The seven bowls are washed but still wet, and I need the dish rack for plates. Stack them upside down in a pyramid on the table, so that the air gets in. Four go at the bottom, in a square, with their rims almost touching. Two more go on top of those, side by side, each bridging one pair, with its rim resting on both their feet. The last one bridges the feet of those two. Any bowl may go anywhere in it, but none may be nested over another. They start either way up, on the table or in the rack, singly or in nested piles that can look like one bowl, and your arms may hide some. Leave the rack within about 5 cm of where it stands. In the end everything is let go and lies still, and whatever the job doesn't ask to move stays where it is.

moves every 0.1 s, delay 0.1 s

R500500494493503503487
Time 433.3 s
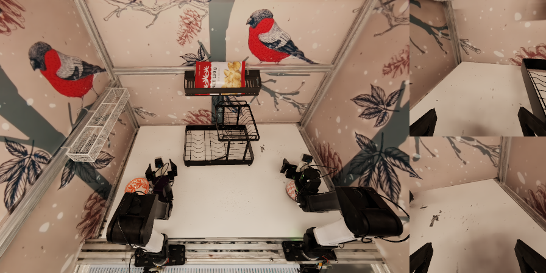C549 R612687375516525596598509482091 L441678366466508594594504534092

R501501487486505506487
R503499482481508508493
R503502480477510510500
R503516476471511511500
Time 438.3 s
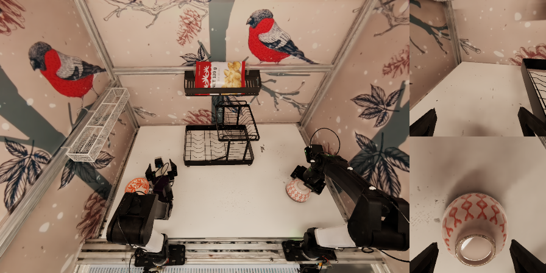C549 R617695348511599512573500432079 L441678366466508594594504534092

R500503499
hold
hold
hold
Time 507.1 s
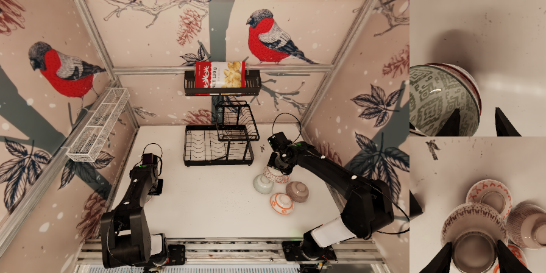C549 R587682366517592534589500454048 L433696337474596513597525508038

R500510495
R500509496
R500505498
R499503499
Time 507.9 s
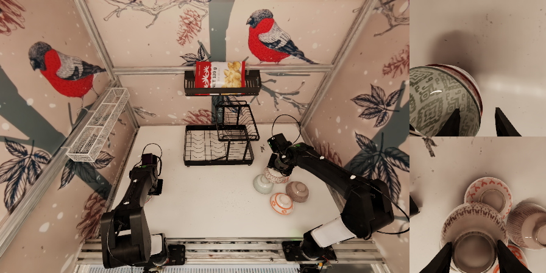C549 R587684366518593533589500454048 L432697338475596514597524508038

R500503498
R500502498
R500502498
R500502498
R500502498
R500502498498500500522 L500500500500500500462
R500502498498500500522 L500500500500500500462
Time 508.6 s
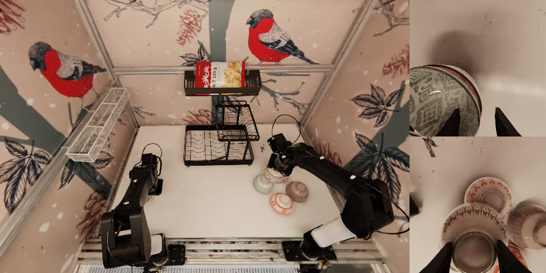C549 R587684366517593533589500454048 L433697338475596514597524508027

R500502498498500500519 L500500500500500500484
R501498500
R501496501
R501496501
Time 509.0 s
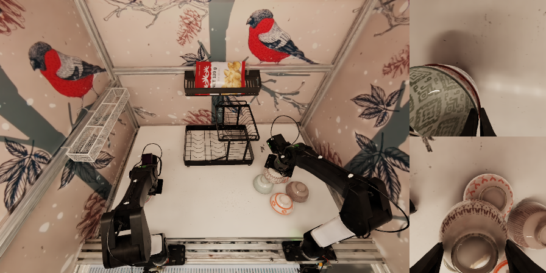C549 R587686365517594531589498455068 L433697338475596514597524508004

R501486501 L500490500
R501476501 L500480500
R498465500502500508521 L501463500
R494459501504499517521 L502448502
R488461495504498523511 L510443503504500494497
R480464490504497526500 L519445500505500488498
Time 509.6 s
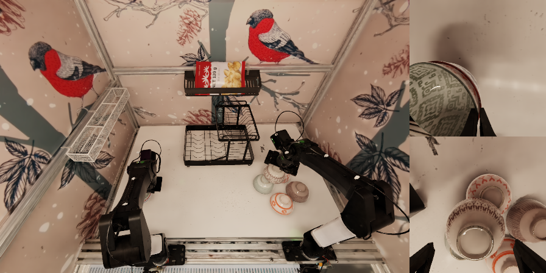C549 R587679365510595530588505453088 L433689338477597512597522507003

R478473491503496521500 L520460496503500487498
R474477491503495521500 L529471491501500483498
R473479490503496522500 L537476490501500480498
R476480492504497520500 L535478493502500482498
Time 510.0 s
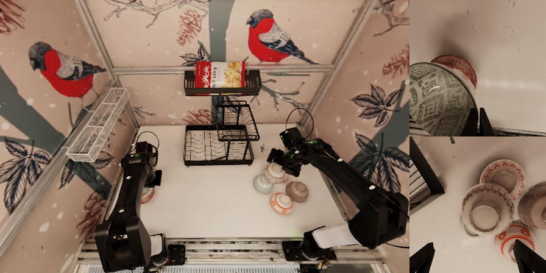C549 R583674361490595530587523456088 L439679338490599514599509507003

R475482489504498521500 L539476496505499481498
R473485488504498523500 L545476497505500479498
R476488491504499521500 L540478499505500481498
R474485492505499522500 L542477500505500480498
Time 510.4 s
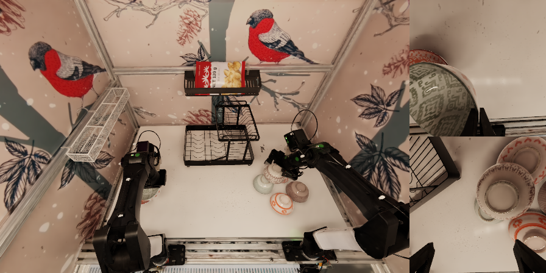C549 R577671356472592529582538457088 L449675336507599515599491507003

R472483493506499524500 L545475500505499478498
R475484495505499521500 L541476500505499481498
R473482494506498523500 L544473500506499479498
R471481494506498524500 L546472501506499477498
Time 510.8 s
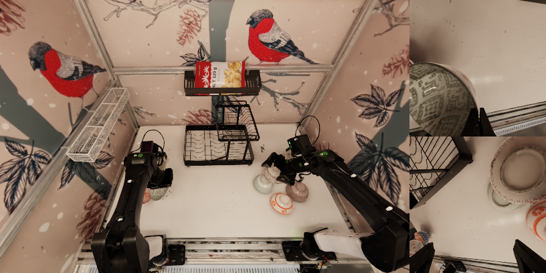C549 R570670351454584529572554457088 L461672335526595516596473507003

R474483495506498522500 L541474501506500479498
R472480494506498523500 L544474501505500478498
R469479494507498525500 L547473502505500476498
R473480494506498522500 L542476502505500478498
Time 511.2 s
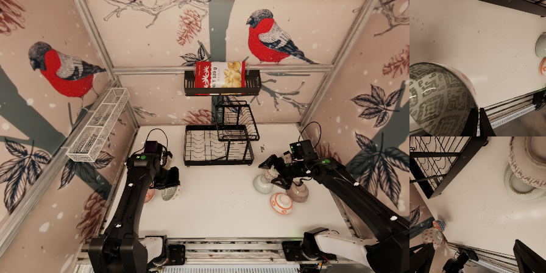C549 R565670347439574529560567457088 L472667335542589519590456506003

R471478493507497523500 L544475501505500477498
R469475494507497525500 L546474500505500475498
R472478494507497522500 L543474501505501477498
R471476493507497524500 L544471501505501476498
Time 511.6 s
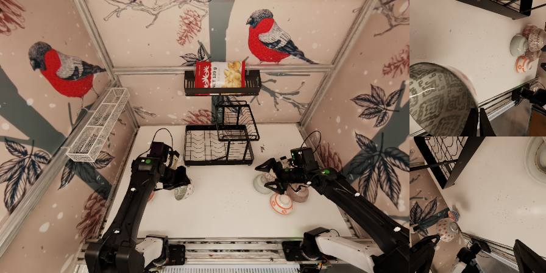C549 R559670343428563529549576457088 L482665334556581520582442505003

R470473493508497526500 L547469502505501474498
R473475493508497523500 L542471502505501476498
R473471493508497524500 L544468501506501475498
R471468493509498526500 L546464503507501473498
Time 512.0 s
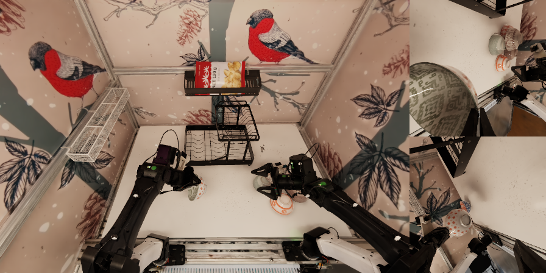C549 R553670339417548528534583457088 L493662334569570521570429506003

R475470494509498523500 L542465502507502476498
R475469493509498524500 L542462503507502475498
R477465496510498524500 L539461505508501475498
R478467493510498523500 L539461502508502476498
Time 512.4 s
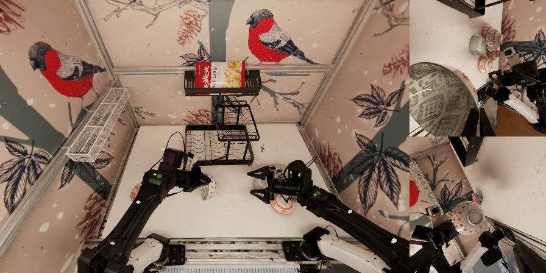C549 R546669336410533527519588457088 L503659334579557522557418505003

R484467496510499520500 L531462502508502479498
R490468501510500515500 L527461503509502480498
R495472504509501511500 L523462503509502482498
R497477504508501507500 L522464500509503483498
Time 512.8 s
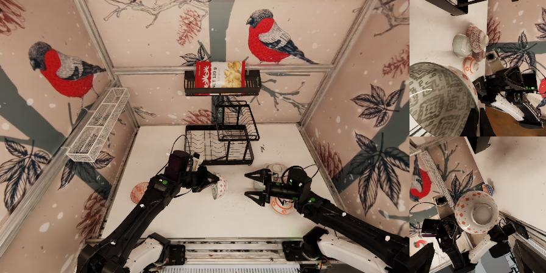C549 R541666333405519526507591459088 L511657334586545524545411506003

R497482502507501505500 L519465499509503484498
R498485501506500504500 L517467499509503485498
R498487501506500504500 L516467499509503486498
R499489501505500503500 L516466498510503487498
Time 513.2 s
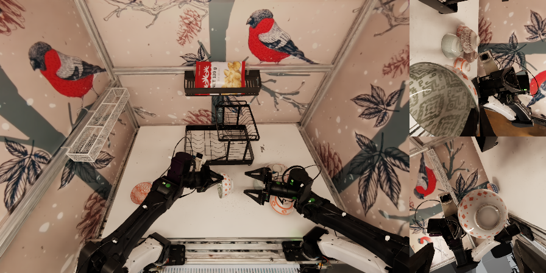C549 R541663334405515527504592462088 L515655334590537525537407506003

R500493501503500502500 L516467498510503487498
R500497500 L512470499509503489498
L509472500509502491498
L506474501509502492498
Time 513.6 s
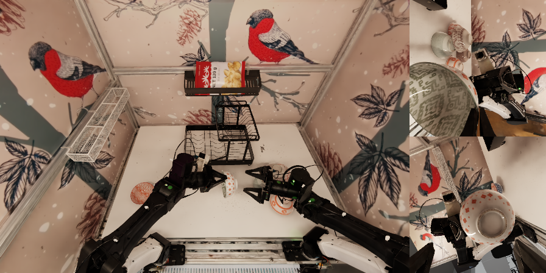C549 R540661334405512527502593464088 L518653334592532524532405504003

L506476500509502493498
L506477499508502493498
L505478499508502494498
L504479499507502494498
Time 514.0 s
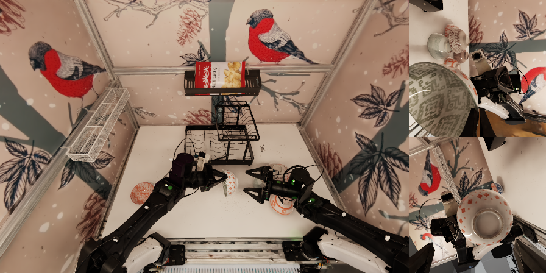C549 R540661334405512527502593465088 L518651334592529525530405502003

L503483499506502495498
L502486498505502496498
L501490498503501498498
L501494498
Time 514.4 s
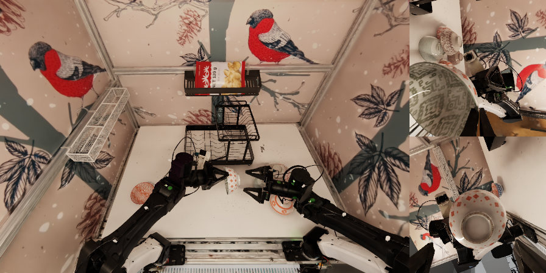C549 R540661334405512527502594465088 L519648334594525525526404497003

L501498499
L500499501
hold
hold
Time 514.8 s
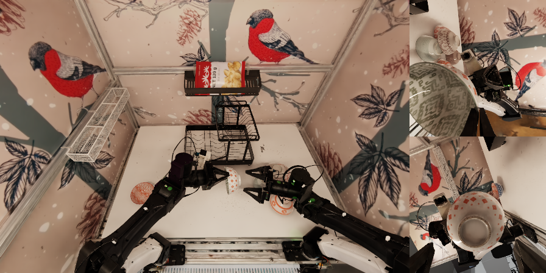C549 R540661334405512527502593464088 L519647334594524525526403496003

hold
hold
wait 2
L500502500
L500502500
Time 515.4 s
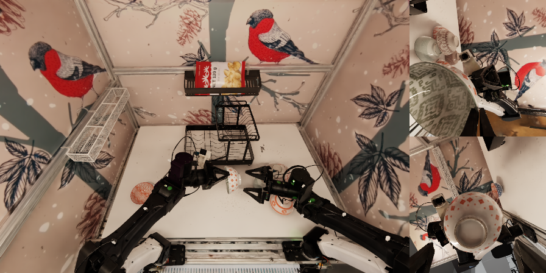C549 R540661334405512527502593464088 L519647334594524525526403496003

hold
hold
hold
hold
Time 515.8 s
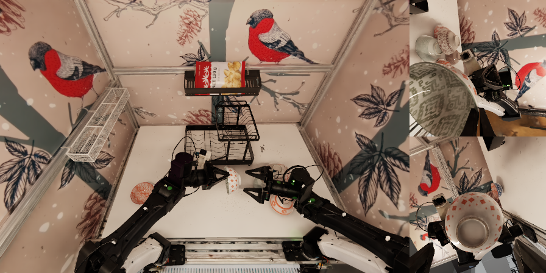C549 R540661334405512527502593464088 L519647334594525525526404497003

R495500502
R491500504
R488500506
R491497507
R492491508504502502500
R492487509505502502500
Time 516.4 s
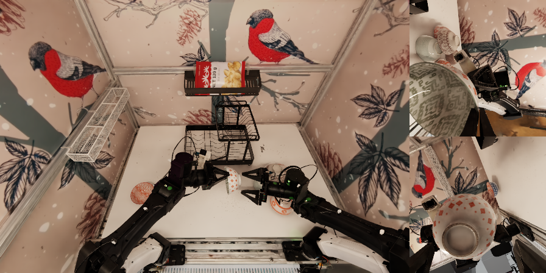C549 R538664334405516525505592461088 L519647334594525525526404497003

R490488510504502502500
R492488510504502502500
R492488509504502503500
R493488509504502503500
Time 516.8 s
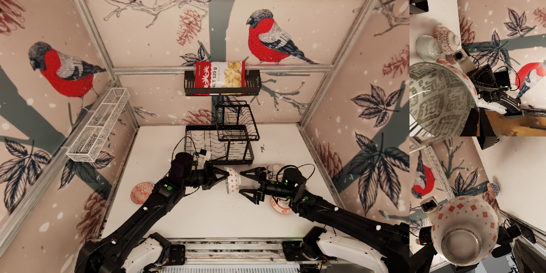C549 R536664335405516526505592461088 L519647334594525524526404497003

R494488508504501503500
R495487507504501502500
R496487506504501502500
R497488506504501502500
